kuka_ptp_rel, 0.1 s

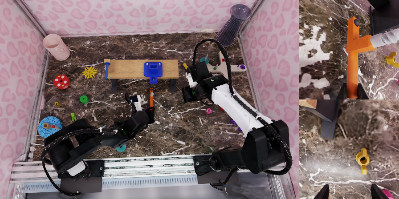R joints 17 88 61 -47 0 7, 306 -208 92, 23 9 -97, 18 -98 -5, 59. L joints -58 104 33 37 -18 -62, 263 -21 33, 67 -50 -55, -3 -75 66, 14. Camera 5 -2 879, 34 -1 -94, -4 -100 0

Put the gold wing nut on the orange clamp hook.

R: PTP_REL {A1 -0.72, A2 0.57, A3 -0.67, A4 1.38, A5 -0.20, A6 -1.54}
R: GRIP(58.8)
L: PTP_REL {A1 0.90, A2 1.20, A3 0.88, A4 0.51, A5 0.75, A6 0.11}
L: GRIP(0.0)
